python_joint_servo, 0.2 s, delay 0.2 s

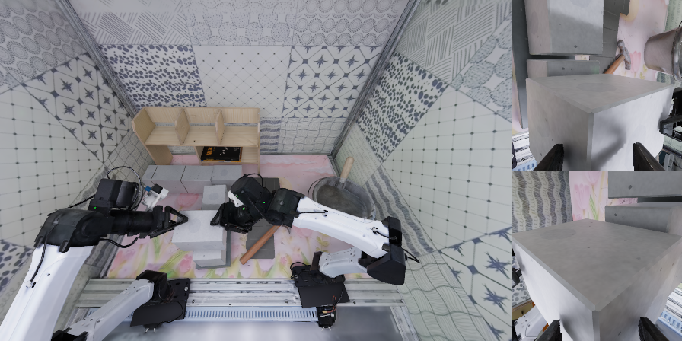R joints 58 76 72 -40 -21 71, 139 48 272, 2 77 -64, -3 -64 -77, 55. L joints -15 53 73 -82 32 -26, 152 178 290, 22 -63 -75, -1 -77 64, 50. Camera -75 -44 804, 63 -6 -78, -10 -100 0
right.servo_j([1.018, 1.321, 1.261, -0.697, -0.361, 1.242])
right.gripper.move(0.055)
left.servo_j([-0.263, 0.933, 1.281, -1.439, 0.564, -0.453])
left.gripper.move(0.050)

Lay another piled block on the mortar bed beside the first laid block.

right.servo_j([1.015, 1.349, 1.363, -0.651, -0.412, 1.233])
right.gripper.move(0.050)
left.servo_j([-0.261, 0.971, 1.385, -1.473, 0.748, -0.442])
left.gripper.move(0.044)
